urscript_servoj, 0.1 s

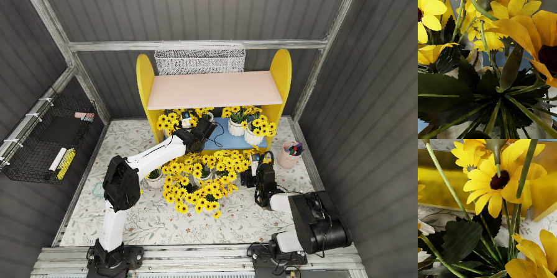R joints 7 82 18 30 -1 -1, 341 -249 60, 81 14 -57, 17 -99 0, 92. L joints -43 123 108 -43 -47 -47, 461 44 195, 77 29 -57, 33 -94 -3, 92. Camera -123 -58 879, 63 0 -78, -1 -100 -2
servoj([0.1225, 1.4261, 0.3143, 0.5194, -0.0140, -0.0117]) # right
rq_move(1) # right
servoj([-0.7501, 2.1544, 1.8828, -0.7501, -0.8263, -0.8215]) # left
rq_move(1) # left

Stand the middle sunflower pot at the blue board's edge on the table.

servoj([0.1291, 1.4377, 0.2954, 0.5266, -0.0070, -0.0102]) # right
rq_move(0) # right
servoj([-0.7335, 2.1630, 1.8934, -0.7238, -0.7872, -0.7886]) # left
rq_move(54) # left
